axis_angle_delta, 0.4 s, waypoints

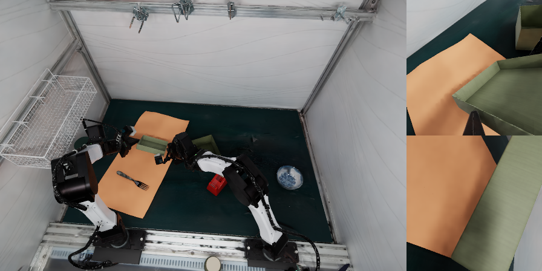R 387 157 90, 46 67 -58, 62 22 75, 0. L 404 309 120, 60 -64 -47, -78 -61 -16, 0. Camera -130 -40 977, 57 4 -82, 7 -100 0

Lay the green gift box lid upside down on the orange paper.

right position: 2.3 0.0 2.5; rotation: 0.39 -0.69 -0.61 8.3
left position: -0.5 -0.1 -0.7; rotation: -0.06 0.98 0.18 2.9
